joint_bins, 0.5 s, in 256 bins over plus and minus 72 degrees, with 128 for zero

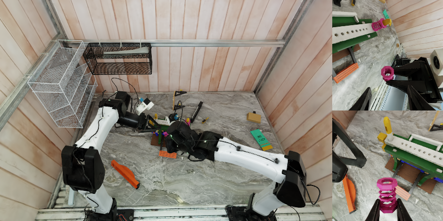R joints 59 92 79 -34 17 35, 267 46 205, 56 41 -72, 38 -90 -22, 24. L joints -10 98 88 -71 63 10, 305 104 239, -8 -89 -45, -37 -39 84, 52. Camera -123 71 887, 63 -2 -78, -2 -100 0

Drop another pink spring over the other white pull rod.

128 129 129 127 128 128 0 128 128 128 129 129 127 143
